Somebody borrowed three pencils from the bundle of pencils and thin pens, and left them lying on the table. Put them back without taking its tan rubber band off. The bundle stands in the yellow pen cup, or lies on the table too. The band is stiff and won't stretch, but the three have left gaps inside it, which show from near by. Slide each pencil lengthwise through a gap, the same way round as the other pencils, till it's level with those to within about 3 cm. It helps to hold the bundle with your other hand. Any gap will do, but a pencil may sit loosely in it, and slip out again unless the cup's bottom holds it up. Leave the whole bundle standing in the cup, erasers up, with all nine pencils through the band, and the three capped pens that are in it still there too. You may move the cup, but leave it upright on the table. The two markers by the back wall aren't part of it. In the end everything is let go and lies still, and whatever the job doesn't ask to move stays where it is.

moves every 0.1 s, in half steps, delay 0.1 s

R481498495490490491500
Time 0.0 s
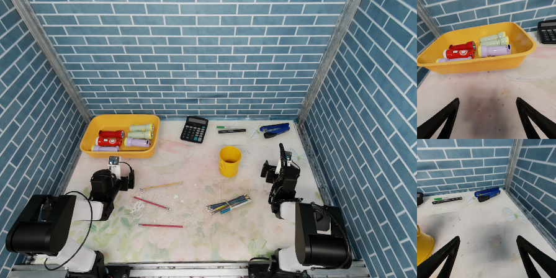C551 R574697380517534593598500482094 L407708378495544590599513499094

R462496491482480481500
R447490486474472472500
R438476490474468467500
R438478490472466466500
R442488484468466463500
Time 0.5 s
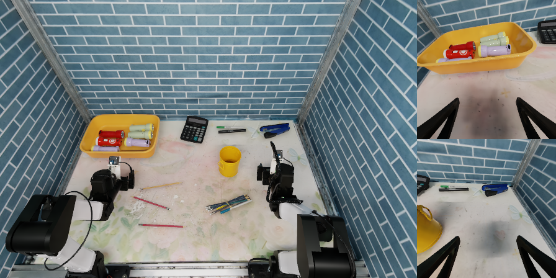C551 R565695378509545589599486498094 L407708378495544590599513499094

R444498477464466463500
R446498472464466463500
R450494470466466462500
R452492470468466463500
R453492467468466463474
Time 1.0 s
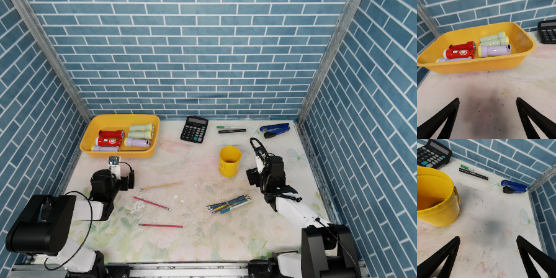C551 R553695375500562579592469525094 L407708378495544590599513499094

R455492466468466463474
R456492466469468460485
R458496465469468460500
R461504461468466461500
R463510461465466460500
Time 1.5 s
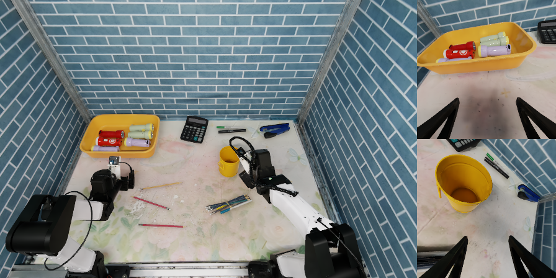C551 R542694370497575566575458551068 L407708378495544590599513499094

R465508460465466460500
R463506461468466461500
R467504459468466461500
R468504457468466461500
R470504456468466461500
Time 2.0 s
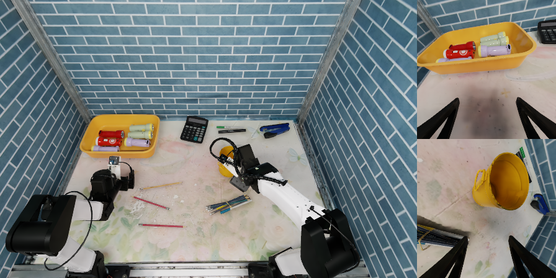C551 R532695364500586551552457574068 L407708378495544590599513499094

R472504455468464461500
R475506454468464461500
R477508451468464461500
R478510450469462460500
R480510448469462460500
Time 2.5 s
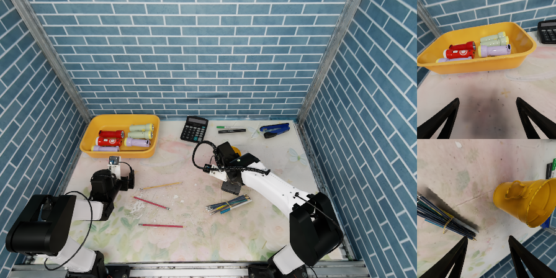C551 R524696358508593536524464590068 L407708378495544590599513499094

R482512449469462460500
R485512450469460460500
R488514449469460460500
R490514448469460460500
R494514451470462462500
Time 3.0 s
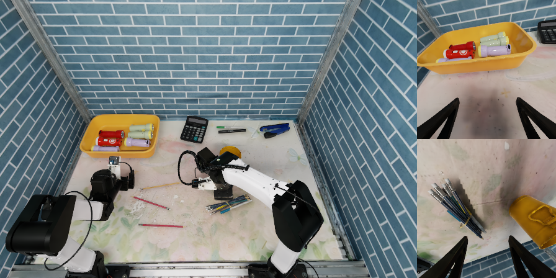C551 R516700351519595524495477597068 L407708378495544590599513499094

R498512456474466465500
R504508460477470468500
R510500470482478477500
R509498475485482478500
R510498477486484480500
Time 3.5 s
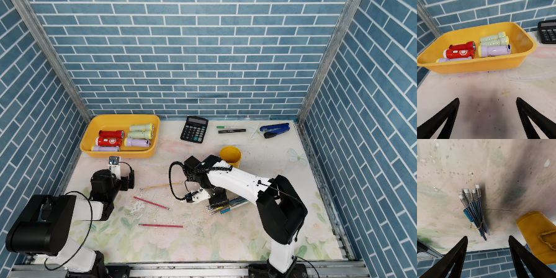C551 R514703346528595517477489597068 L407708378495544590599513499094

R505500474486482480500
R506502472485482478500
R507500474485482478500
R508498477486484480500
R512494480487488484500
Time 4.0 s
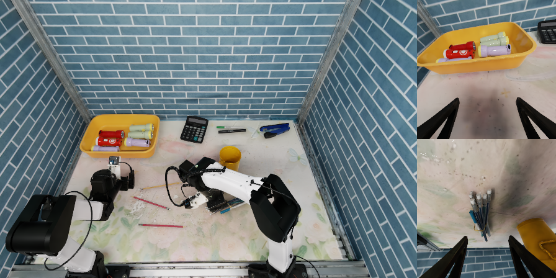C551 R512705343532594515469496595068 L407708378495544590599513499094

R515492483490490487500
R516490485493492488500
R515492488493494488500
R515492488493494488500
R515492488493494488500
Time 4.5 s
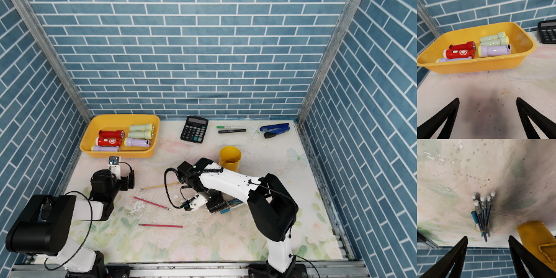C551 R512705343533593514467498594068 L407708378495544590599513499094

R515492488494496490500
R512496491494498491500
R509498494496498495500
R504498499
hold
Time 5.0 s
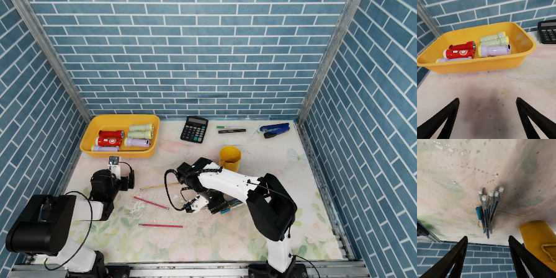C551 R514704341538592512464502593068 L407708378495544590599513499094

hold
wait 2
R491528499
R486550497501498502500
R485560495
R489564494
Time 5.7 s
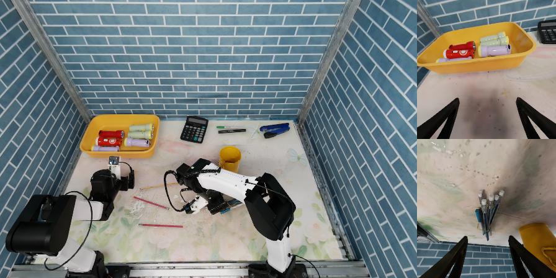C551 R513708341538592512463503593068 L407708378495544590599513499094

R492556497
R494548500
R496542500
R496534500
R497532497
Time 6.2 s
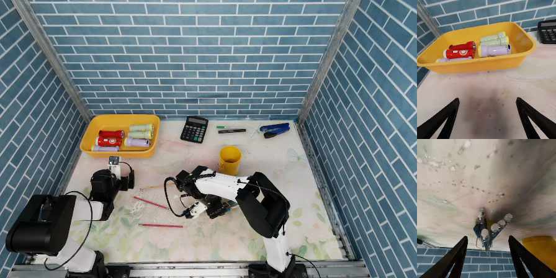C551 R512715341538592513463503593068 L407708378495544590599513499094

R499530496
R500532496
R502532495
R502530493
R502524493
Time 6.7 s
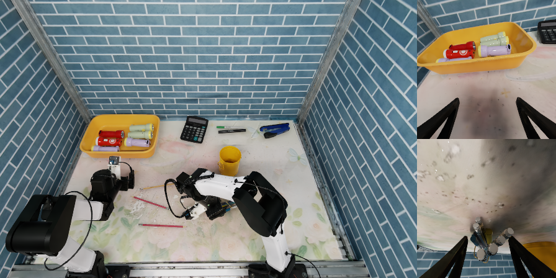C551 R512719341537592513463502593068 L407708378495544590599513499094

R502518495
R502514495
R503512492
R503512492
R503512492
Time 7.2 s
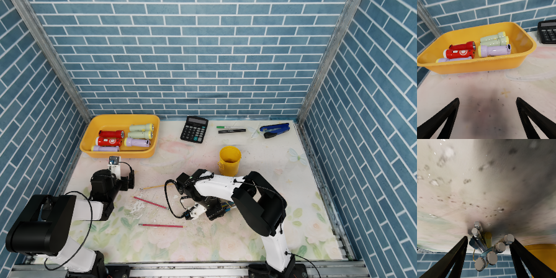C551 R511720341537592513463502593068 L407708378495544590599513499094

R502510493
R500508496
R499504496
R499504498
hold
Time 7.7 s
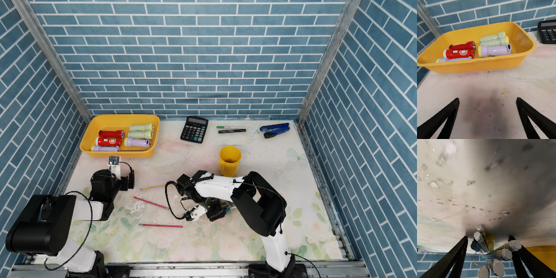C551 R512721340537592513463502593068 L407708378495544590599513499094

hold
R500500500500500500495
R499496503500500500495
R500496500500500500490
R500496500498500501490
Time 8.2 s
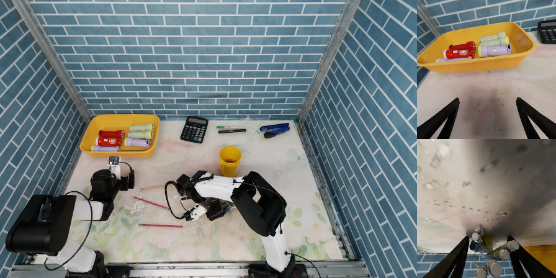C551 R512721341537592514463501593060 L407708378495544590599513499094

R501496497497500499490
R503496497497500499490
R503496497497500499490
R503496497497500499490
R503496497497500499490
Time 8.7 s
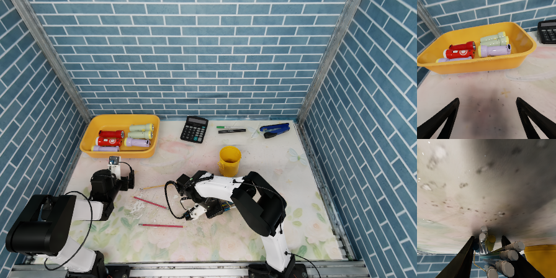C551 R511721341537592515463500593041 L407708378495544590599513499094

R503496497497500499490
R503496497497500499490
R502496499499500498490
R500496500500500500492
R499496503502500499495
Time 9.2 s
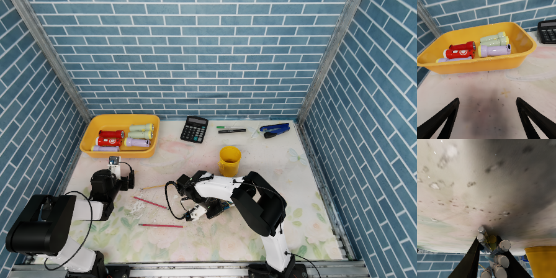C551 R512721340537592513463502593025 L407708378495544590599513499094

R498496505
R498496505
R498498505
R497498503
R497498503
R497498503
R497498503
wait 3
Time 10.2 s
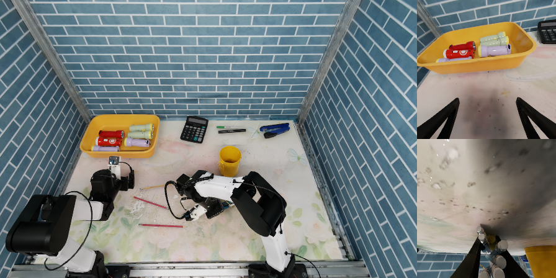C551 R512720340537592513463502593024 L407708378495544590599513499094

hold
R501472502503500501500
R501444504503502503500
R500430511511510513500
R501422519519518521500
R503424525526526528500
R503430529528532534500
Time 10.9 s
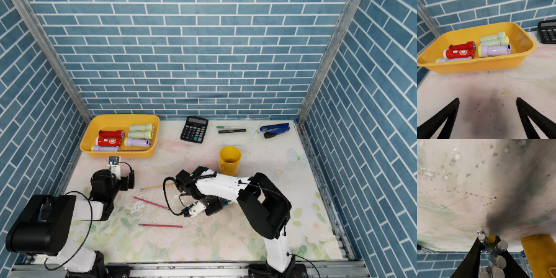C551 R510712342532593517467494594024 L407708378495544590599513499094

R505438535530536538500
R503444535532536539500
R500448532532536539500
R498448533533536541500
R497446536534536543500
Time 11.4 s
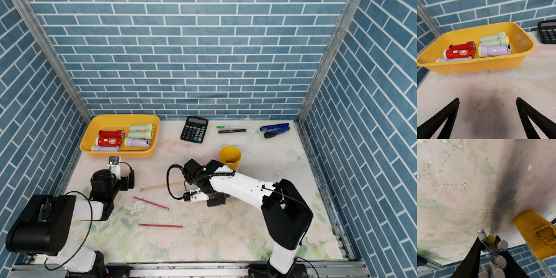C551 R511702347519594528490473596024 L407708378495544590599513499094

R498444539534536543500
R496440540536536544500
R495440541538536543500
R498438539539536545500
R499436541541536544500
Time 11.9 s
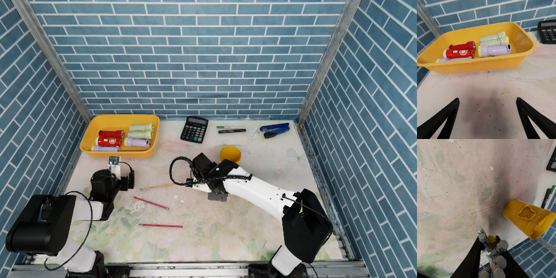C551 R511694351506591541515459590024 L407708378495544590599513499094

R502430544543538543500
R500426545543538545500
R502424544543538545500
R504422543545538545500
R505416545546538546500
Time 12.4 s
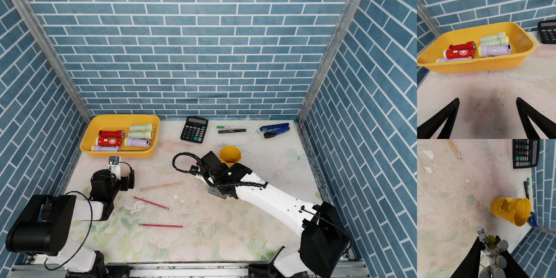C551 R512685355499582557540449576024 L407708378495544590599513499094

R505412545546538546500
R507408545546540546500
R508404542549540548500
R510402541549540548500
R511400539549540548500
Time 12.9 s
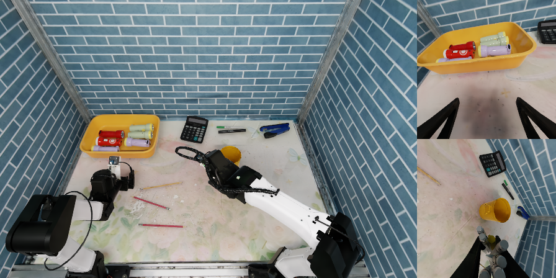C551 R514673360498568574566446552024 L407708378495544590599513499094

R512398541549540549500
R513396538549540549500
R512396536550540551500
R514396535550538551500
R515398537551538553500
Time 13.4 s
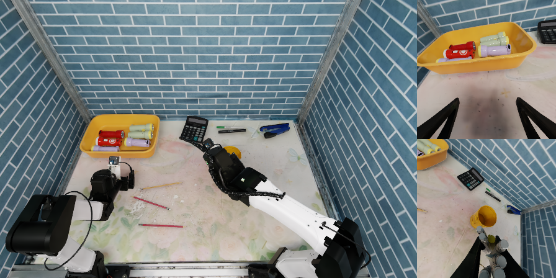C551 R516663365503554584583451529024 L407708378495544590599513499094

R519398538551538553500
R522404539552538555500
R527410541550540556500
R528422545550540556500
R532434548549540554500
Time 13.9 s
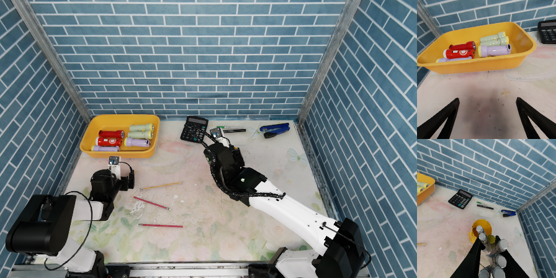C551 R517653371509537593595468503024 L407708378495544590599513499094

R532450550546538551500
R531462546542534548500
R525462537540530542500
R525462531537526539500
R523464525534522536500
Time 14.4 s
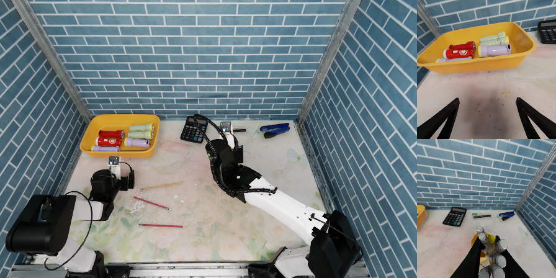C551 R520652378520525595598486483024 L407708378495544590599513499094

R524468523532520533500
R523474521529518531500
R521478520529518530500
R520476518528516528500
R520474512524514523500
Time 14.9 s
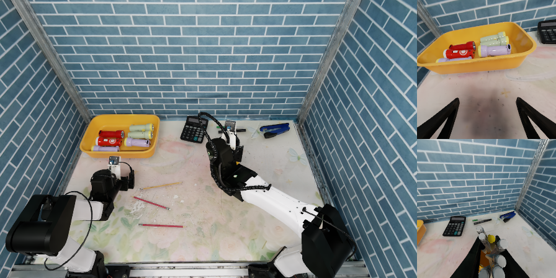C551 R522653382525519595597498475024 L407708378495544590599513499094

R518470508521510520500
R517470504519508516500
R517472504517508515500
R516474502517508515500
R516474502516506513500
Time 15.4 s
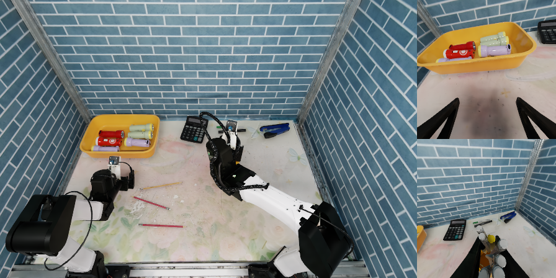C551 R523652382527517595596501473024 L407708378495544590599513499094

R511476502513506512500
R507476502513504510500
R503476501510502509500
R502482499509500507500
R502488499
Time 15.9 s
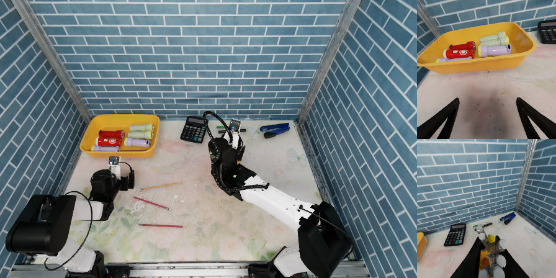C551 R524650383529514595595507470024 L407708378495544590599513499094

R501492497
R501494497
R501496497
hold
hold
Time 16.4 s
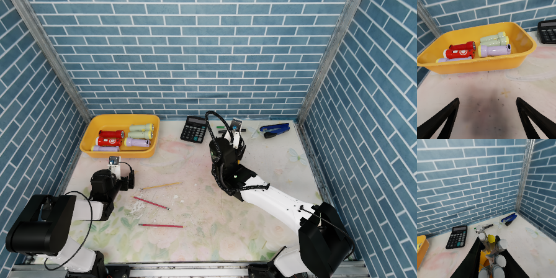C551 R524649383528512595595509470024 L407708378495544590599513499094

hold
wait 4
R498526501497498499495
R498550501497498497495
R497572503497498499495
R495580509500498500505
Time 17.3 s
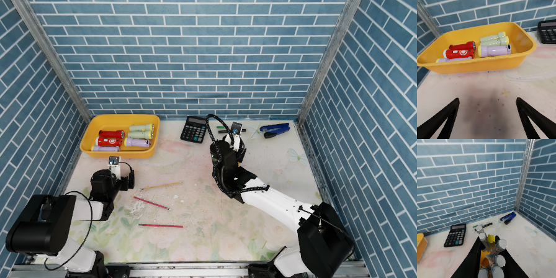C551 R525655382529514595595507470023 L407708378495544590599513499094

R491584516
R489592521
R488566518
R488558518
R488550518506498504500
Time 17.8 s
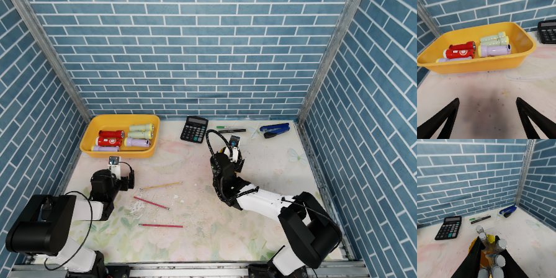C551 R525671383529514595595506470023 L407708378495544590599513499094

R490554519
R491558516
R492548514
R492540512
R494536511
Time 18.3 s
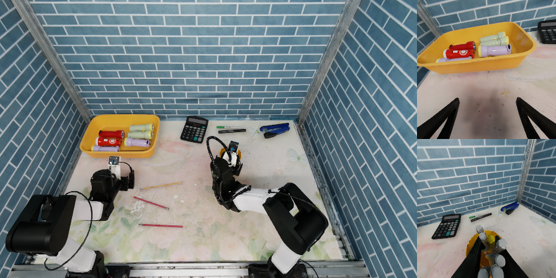C551 R525679385529513595595508470023 L407708378495544590599513499094

R493534509
R493528509
R492528507
R494530507
R494534507
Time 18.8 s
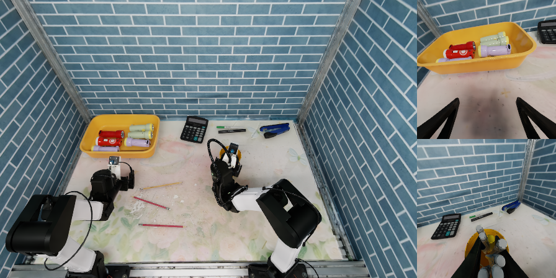C551 R525682386529512595595510470023 L407708378495544590599513499094

R494536507
R494530507
R495524504
R495520504
R495520504
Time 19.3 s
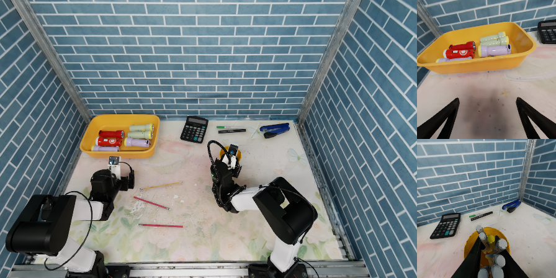C551 R525684386529512595595510470023 L407708378495544590599513499094

R495522504
R495522504496498495500
R494520502
R496510501
hold
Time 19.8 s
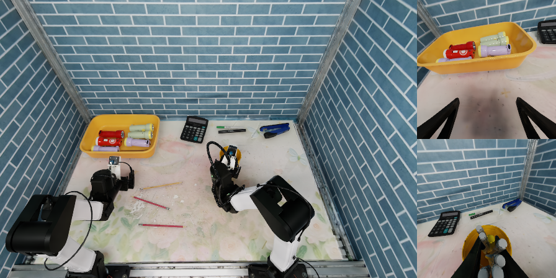C551 R525687387528513595595508471023 L407708378495544590599513499094

hold
hold
hold
hold
R500502500498500501540
R500502500498500501540
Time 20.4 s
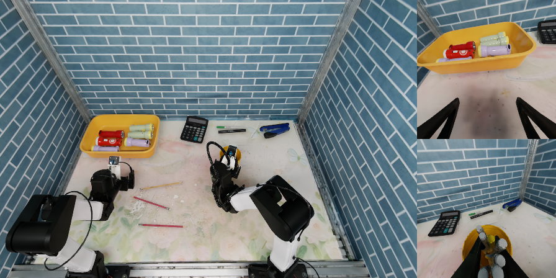C551 R524686387528513595595508471038 L407708378495544590599513499094

R500500500498500501527
R500502500498500501505
hold
hold
hold
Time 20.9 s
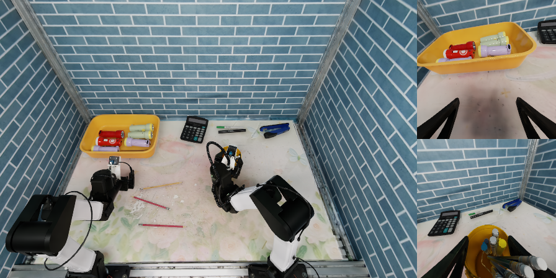C551 R525687387528513595595507471065 L407708378495544590599513499094

hold
R491488471 L504502488492490490500
R483480445 L508504476484480481500
R488478449 L504502477486480482500
R489474438503502501500 L502500473482474477500
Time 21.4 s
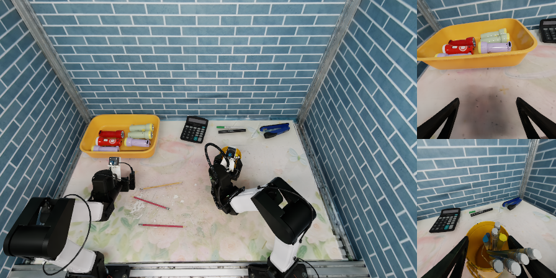C551 R522686382526514596596507473065 L408708375494548587600507503094

R496476435502502499500 L501506470477468475500
R502478435496490495500 L506506461473462470500
R503472443491478495500 L507506457472460466500
R510468460486468492500 L504512449467456466500
R503472469483458489500 L502518444465456466500
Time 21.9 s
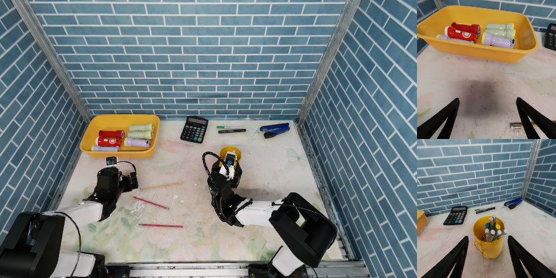C551 R521679372517515597598509482065 L411707370489561579597491521094

R501482476480452486500 L506516440463456467460
R498492477476448482500 L505516436465456466460
R494498479474444478500 L507512435466456468460
R490500480474442478500 L508512432464456469473
R490496487475440480500 L512508433464456469482
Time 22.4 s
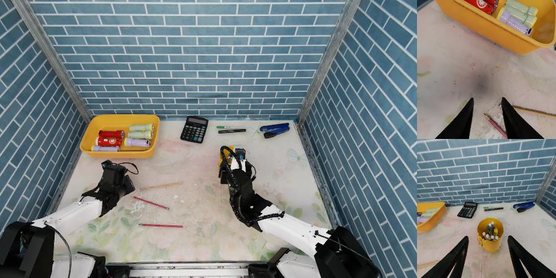C551 R524672369492525596600505507065 L414709361487577563586477545033

R487486490476438483500 L514506432464456469495
R488476492480436486500 L517504429464456469500
R487476490480434486500 L519502428464458469500
R489482487482434486495 L522500425463458467500
R490486487482432488495 L524498424463458467500
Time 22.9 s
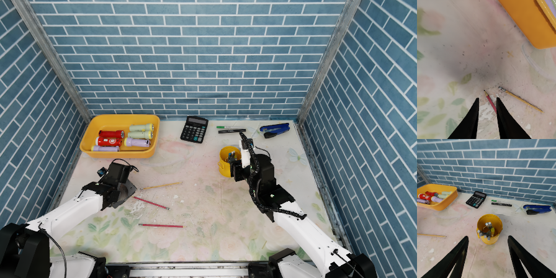C551 R529668370467540586594502535064 L418709352490589544567473569028

R494496490480432488493 L526498423463458467500
R499506492481432490495 L528496424464458469500
R501510491482430492500 L528494424462458470500
R505512490483430494500 L530492424462458470500
R506516489486428497500 L530490424462458470500
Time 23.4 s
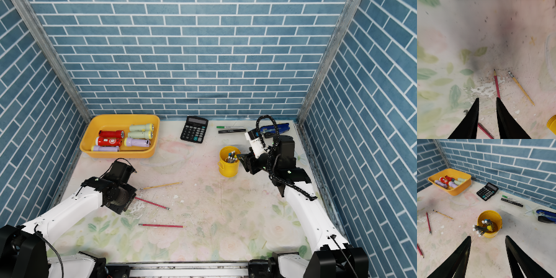C551 R535668373445552565578505562057 L423709342500596526543476587028

R508520488487430499500 L531490421460460469500
R505526485487432501500 L531488426463462472500
R501526480490440502500 L529486431466466475500
R498522477491446504500 L523486439468470478500
R492512473495460504500 L516488453475478486500
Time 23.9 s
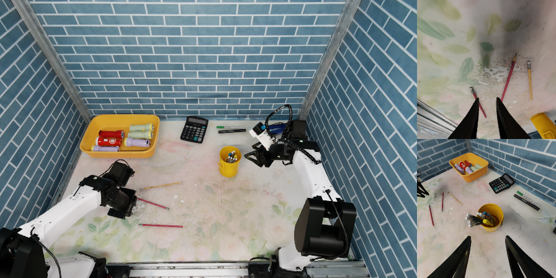C551 R540673376430559539555510583057 L429708332514598512520486597028

R491506478496468506500 L514488458479482489500
R494506479496472506500 L511488461481484490500
R498508490496474506500 L511488461481486490500
R502510493494476507500 L511488461481486490500
R501512491494476507500 L511490461481486490500
